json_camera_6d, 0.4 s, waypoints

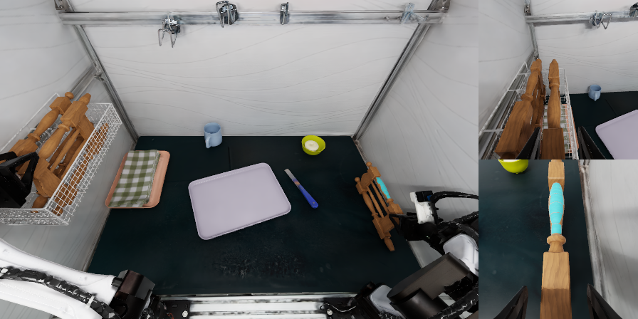R 537 190 708, -4 -17 98, 100 -5 4, 58. L -414 -1 404, 1 -65 76, 100 4 3, 38. Camera 795, 0 -64 -77
{"right": {"position": [0.537, 0.190, 0.708], "rotation": [-0.043, -0.984, -0.175, 0.998, -0.050, 0.036], "gripper": 0.058}, "left": {"position": [-0.414, -0.001, 0.404], "rotation": [0.051, -0.756, -0.653, 0.999, 0.043, 0.028], "gripper": 0.038}}

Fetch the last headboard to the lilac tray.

{"right": {"position": [0.537, 0.192, 0.710], "rotation": [-0.031, -0.985, -0.170, 0.999, -0.037, 0.034], "gripper": 0.058}, "left": {"position": [-0.417, -0.002, 0.403], "rotation": [0.075, -0.755, -0.652, 0.997, 0.054, 0.052], "gripper": 0.038}}
